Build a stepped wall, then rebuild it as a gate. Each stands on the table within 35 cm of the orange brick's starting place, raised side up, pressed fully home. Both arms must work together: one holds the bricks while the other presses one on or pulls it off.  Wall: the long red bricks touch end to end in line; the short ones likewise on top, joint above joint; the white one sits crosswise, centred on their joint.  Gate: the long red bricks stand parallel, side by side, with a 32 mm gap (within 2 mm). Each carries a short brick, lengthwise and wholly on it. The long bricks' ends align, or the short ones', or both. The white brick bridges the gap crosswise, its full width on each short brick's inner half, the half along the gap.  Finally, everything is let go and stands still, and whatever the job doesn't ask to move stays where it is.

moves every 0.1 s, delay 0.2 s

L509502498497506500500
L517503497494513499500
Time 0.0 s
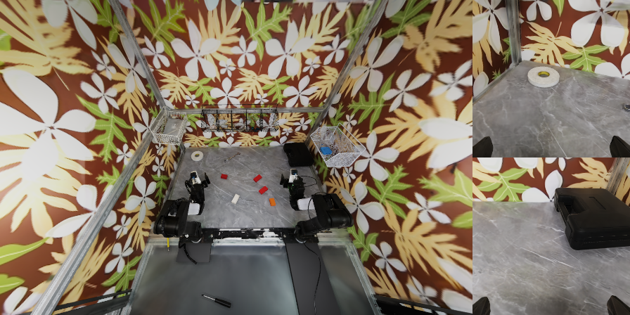C550 R588705379512529595599494490093 L428696373475513596596492527094

L531505494492517500493
L542508492491518500493
L545515491489517500495
L548519490488516501495
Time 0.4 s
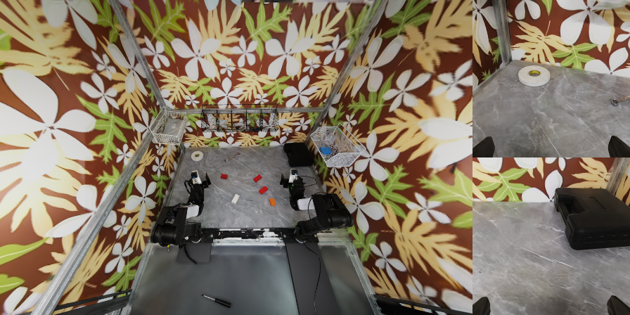C550 R588705379512529595599494490093 L433695372483515597598492518089

L545516490489514501500
L546513490490513501500
L529506495494508501500
L527503496495507501500
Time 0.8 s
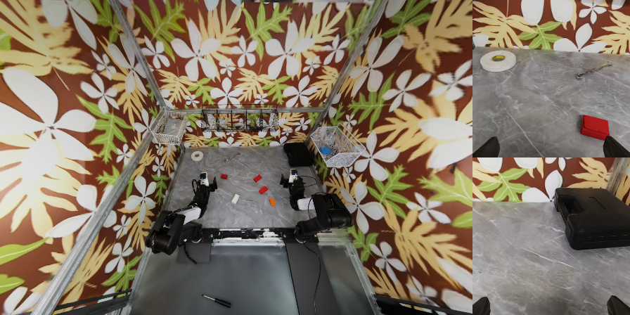C550 R588705379512529595599494490093 L451700369504527596600494497083

L530503495495507501500
L541503493494510501500
L529502495495507501500
L526505496495506502493
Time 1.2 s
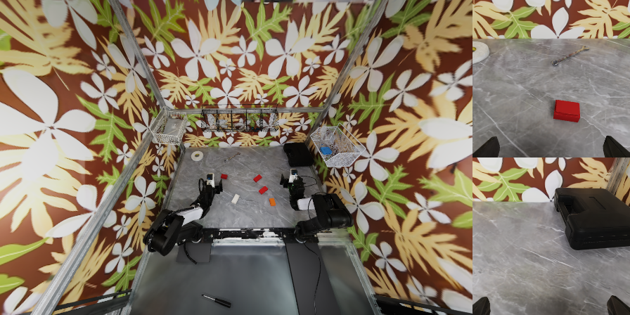C550 R588705379512529595599494490093 L460702367513531594599495488083

L529508494494507503493
L541509492493510503500
L529504496495507502500
L528504496495506502500
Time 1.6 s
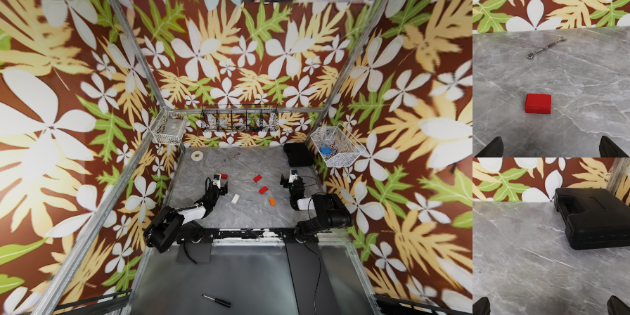C550 R588705379512529595599494490093 L473704364524537590597495476077

L530505495495507503500
L541507492494511503500
L529505495495507503500
L529505494495507503492
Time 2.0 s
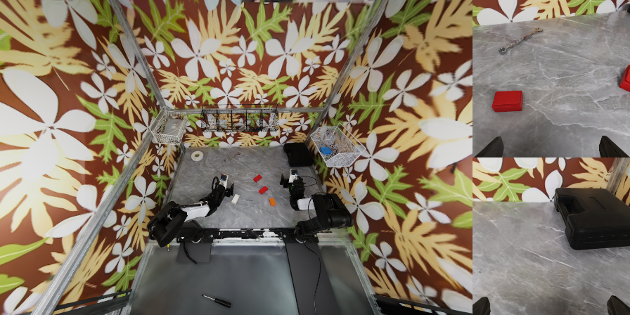C550 R588705379512529595599494490093 L482705362531541586595496468077

L534506493495509503492
L543508491494512504500
L531506493495509503500
L531505493495509503500
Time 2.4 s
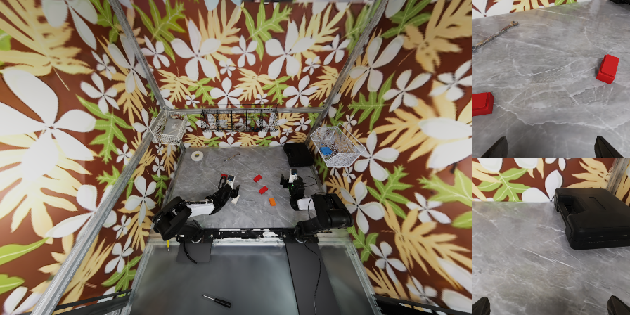C550 R588705379512529595599494490093 L492707361537546580591497459069

L534506491495510504500
L545508489494513504500
L533507491495510503500
L532508491495510504493
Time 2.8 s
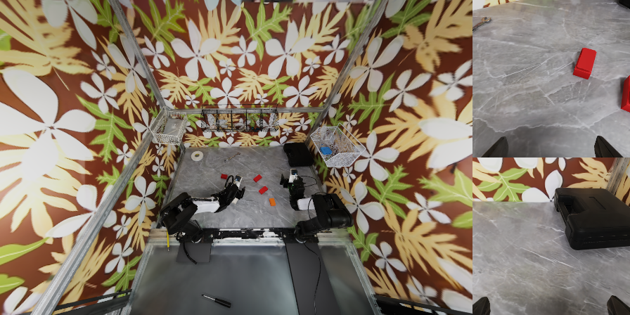C550 R588705379512529595599494490093 L503708359544550575587498451069

L534509490495510505493
L544510489494513506500
L533508490495510505500
L527510490496510505500
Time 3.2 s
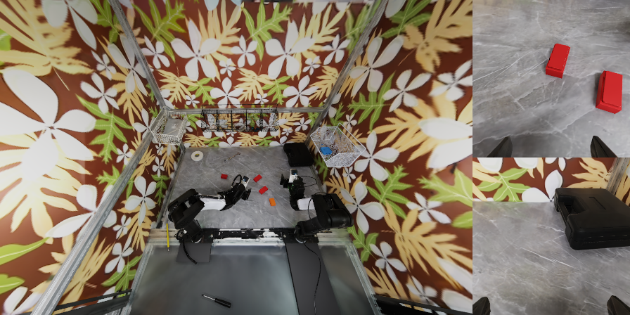C550 R588705379512529595599494490093 L514710357549555568582498442063

L523512490496510506500
L526513490496511506500
L525511491497510505500
L521509491497509504500
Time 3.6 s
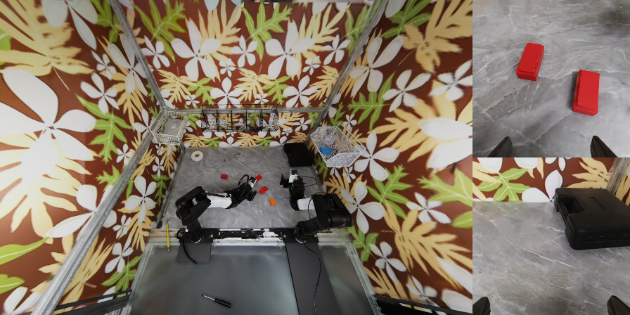C550 R588705379512529595599494490093 L523713355553559561576498435063

L516507492498507504500
L514507493498508504493
L513506494498509505493
L513506494497509505500
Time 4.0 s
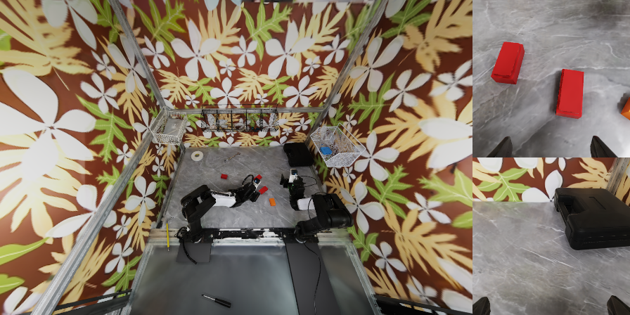C550 R588705379512529595599494490093 L529715354556562555571499430060

L512507494497510505500
L511507494497510506500
L508508494497509505500
L505507496498506504500
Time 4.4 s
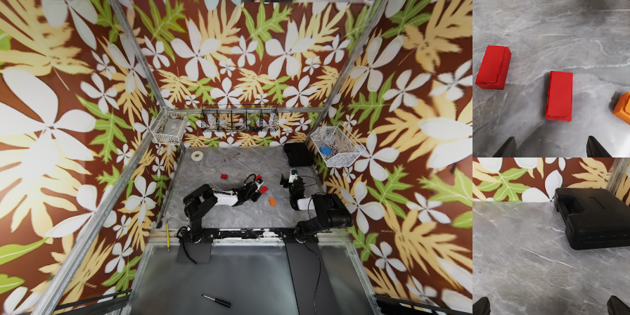C550 R588705379512529595599494490093 L532716353557564551567499426057

L503505496499504503500
L502504497499503503500
L501503499499502502500
L502503499499502502500
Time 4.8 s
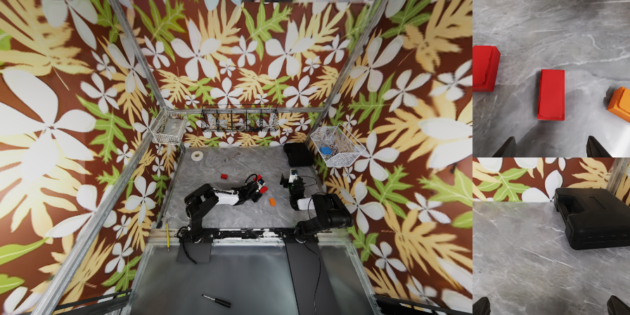C550 R588705379512529595599494490093 L533717352558566547563499423057

L502502499
L502502499
L501502499
hold
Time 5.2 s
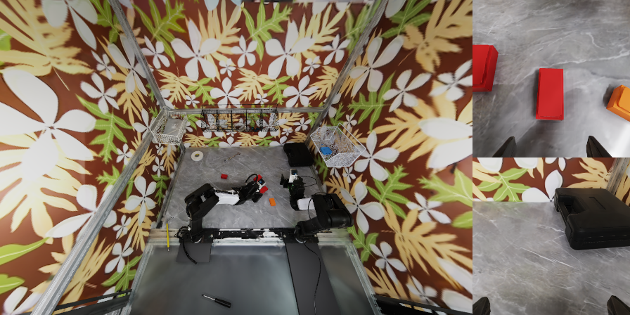C550 R588705379512529595599494490093 L534717352558567546562500422057

hold
hold
hold
hold
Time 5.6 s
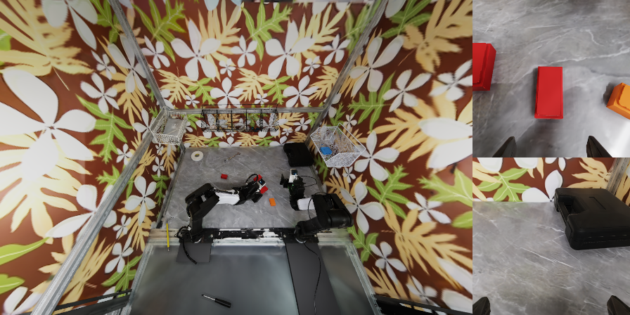C550 R588705379512529595599494490093 L534718352558568545562500421057

L507508506500501500500
L514516512500503500500
L519523517
L521522517
L518514518502500497500
L516507517503500496500
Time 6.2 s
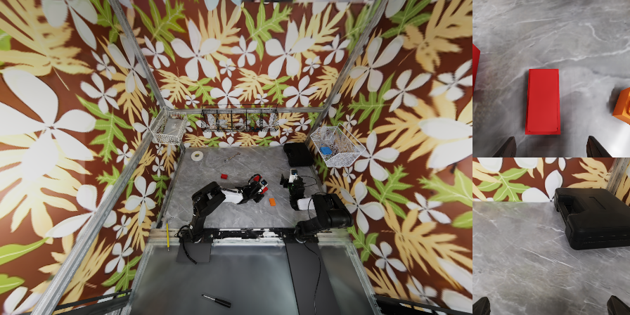C550 R588705379512529595599494490093 L538726354557571542559500419057

L512501513503500496500
L508499511502499496500
L505498509502499497500
L504498508502499497500
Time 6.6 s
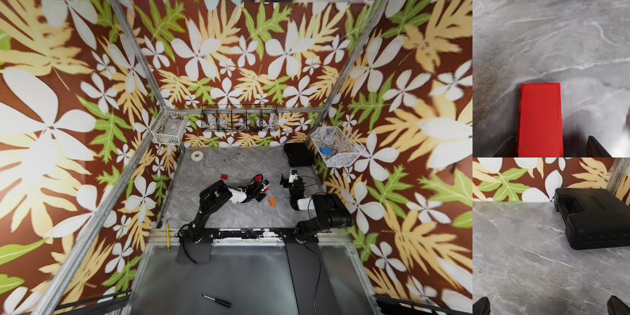C550 R588705379512529595599494490093 L542729357558570542559500419057

L502498507501499497500
L501498507
L501497506
L501497506
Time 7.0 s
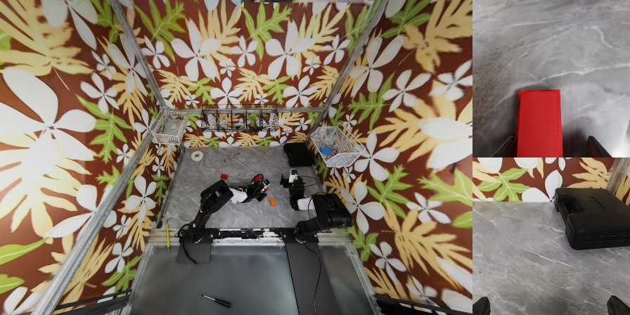C550 R588705379512529595599494490093 L543730357558569542559500419057

L501497505
L500498505
L500499503501499499460
L500500501501500500460
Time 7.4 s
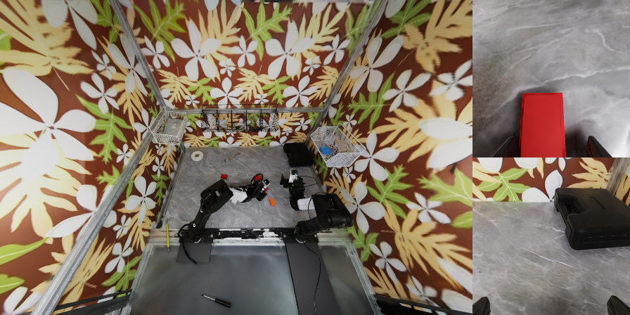C550 R588705379512529595599494490093 L543729359559568543559500419057

L500500500500500500462
L499502499500500501470
L499502499500500501470
L499501499500500501470
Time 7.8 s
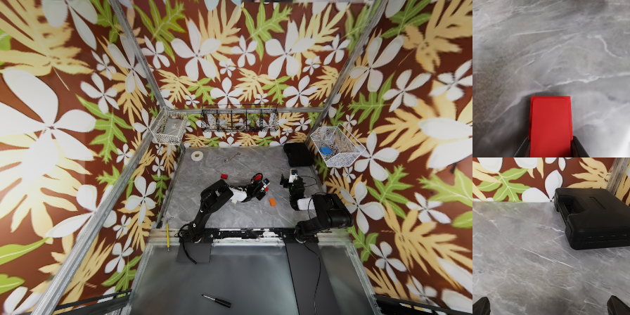C550 R588705379512529595599494490093 L544729359560567544559500419031

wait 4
L498493498
L498484497499499501490
L496470495
L493456492500497500490
L493448493501497499490
L488451484502496497490
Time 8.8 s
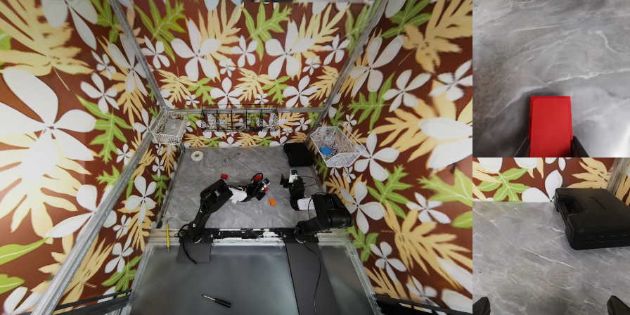C550 R588705379512529595599494490093 L542727358557570543559500420031

L481462474501496498490
L479478473499497500490
L476500472499496501490
L477514475499495500490
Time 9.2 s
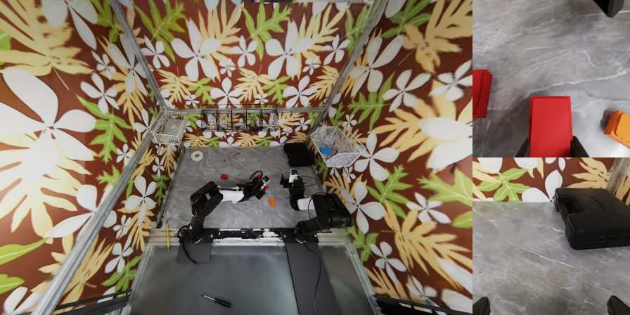C550 R588705379512529595599494490093 L540714354559567545561500420031

L479518477499495500490
L487513484501495498490
L497503494503495494490
R497501496492499501495 L501503499504496493490
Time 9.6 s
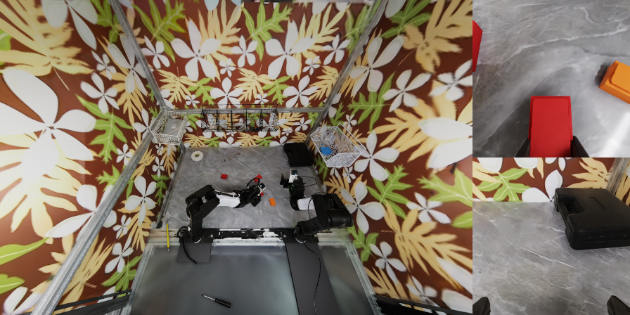C550 R588705379512529595599494490093 L532722345554572544562501422031

R494503492484498502495 L501509500503496494490
R486503485478497503493 L501511500502497496490
R479508478473496504500 L501511499501498498490
R473522467467496504493 L501506499
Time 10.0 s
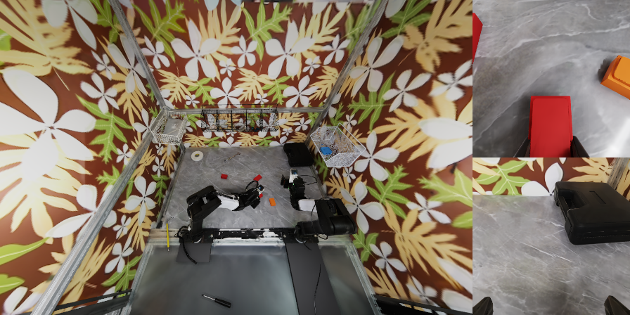C550 R588704378511535593599494490088 L531725345555569547564501423031

R474531460463497503495 L501502499501498497490
R476530457462498502493 L500501498501498498524
R479525456464499501495 L499501497501498498524
R480520455466499500493 L498502497500499499521
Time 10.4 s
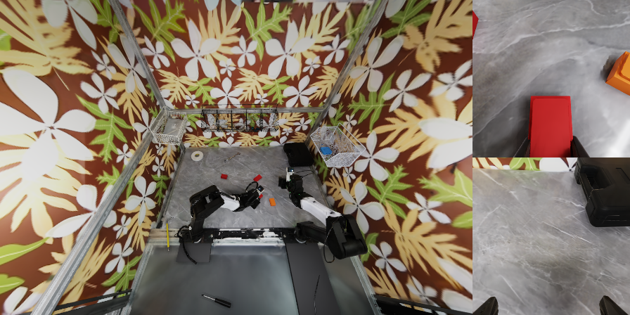C550 R579704372503556583600496499079 L532727345556568547564500423031

R480517455467499499495 L497503497
R481514455467499499493 L495503495504499494500
R481514456467499498495 L493502493509499489500
R482516455467499498493 L489499490513499485500
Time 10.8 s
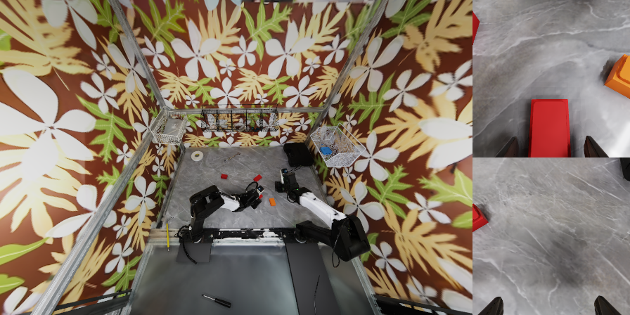C550 R569708361498580560600498506070 L531727345557567548565500424053

R483516457470499498495 L492491492515499482500
R488513463475500498500 L495486495513500484500
R490510469479500498495 L498486498512500485500
R492508474482500499500 L501486499511500487500
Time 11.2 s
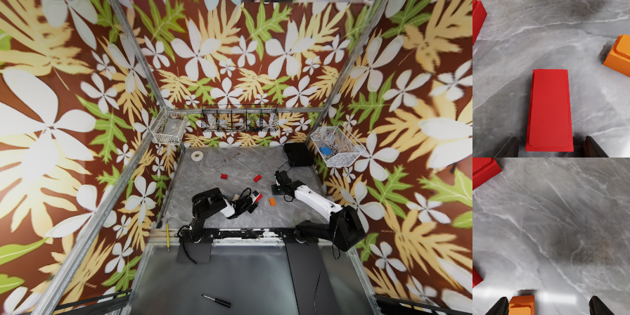C550 R562713351498593536600499509064 L526730340564554555565500424053

R492506478484500499500 L502486500511500488500
R493505481486499499500 L502486500510500489500
R493503483488499499500 L502486501509500490500
R495501486490499499500 L503487501507500492500
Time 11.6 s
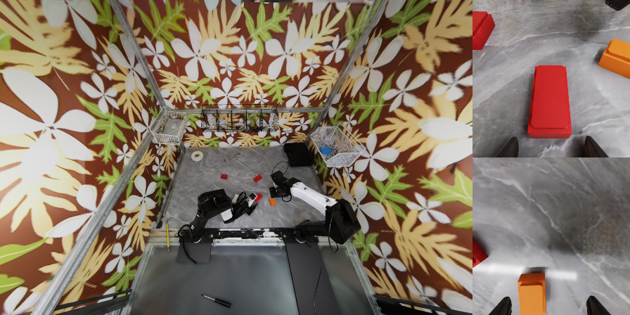C550 R560715346498597524599499510059 L525730340568545558565500424053

R496501486487499498500 L503487501506500494500
R496501486484498498500 L503489500504500496500
R495502485482497498500 L501493500503500497500
R497501485484498498500 L500496500
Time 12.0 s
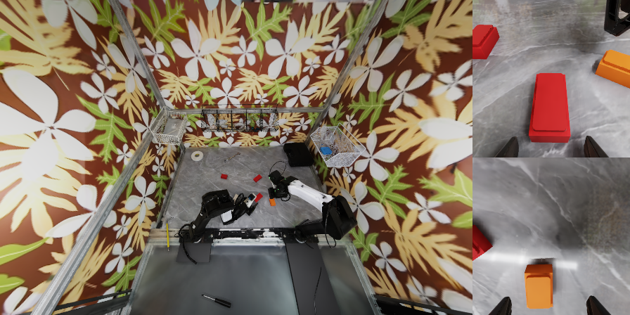C550 R558716344498599514599500511059 L526727340570537561566499425053

R500500485488498498500 L500498499
R502499487492498498500
R502498489494498498500
R502498491495498498500
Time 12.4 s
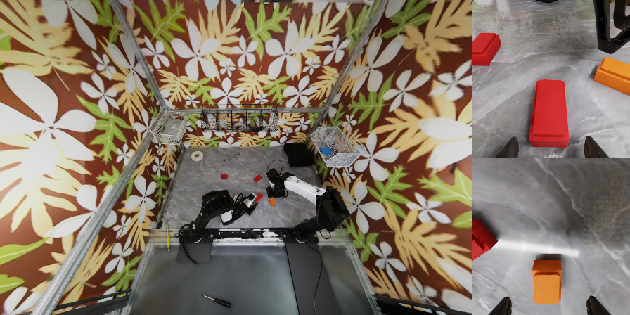C550 R556717343498600505599501512059 L526726340571535561566499425053

R502498492495498498500
R502498493496498499500
R501499495497499499500
R501500496
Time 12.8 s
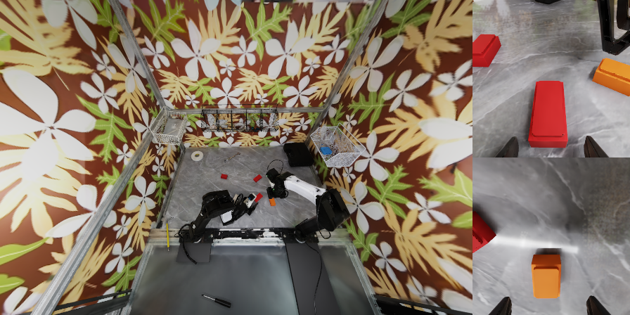C550 R557717342499600502599500512059 L526726340571534561565500424053

hold
hold
hold
hold
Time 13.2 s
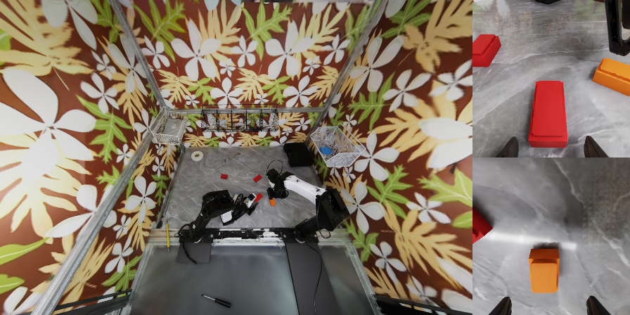C550 R557717341501600500599500513059 L526726340571534561565500424053

R497511498 L501502502500501501500
R495522495501499500500 L502504504
R496527495 L504505505
R500529496 L506504507
R500525501 L507499507
